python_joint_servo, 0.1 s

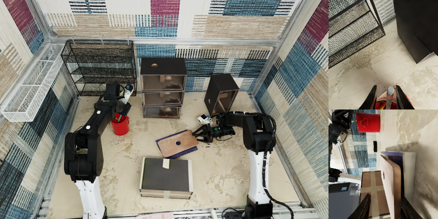R joints 1 135 87 -54 -78 -15, 391 -135 44, -6 98 -20, 4 -20 -98, 42. L joints -7 113 92 -25 6 25, 536 227 142, 67 -17 -73, -47 -85 -23, 26. Camera -118 92 888, 64 -7 -77, -7 -100 3
right.servo_j([0.013, 2.355, 1.526, -0.946, -1.360, -0.256])
right.gripper.move(0.042)
left.servo_j([-0.117, 1.971, 1.607, -0.440, 0.100, 0.444])
left.gripper.move(0.026)

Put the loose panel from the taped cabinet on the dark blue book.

right.servo_j([0.018, 2.327, 1.498, -0.849, -1.270, -0.209])
right.gripper.move(0.050)
left.servo_j([-0.123, 1.973, 1.605, -0.421, 0.089, 0.434])
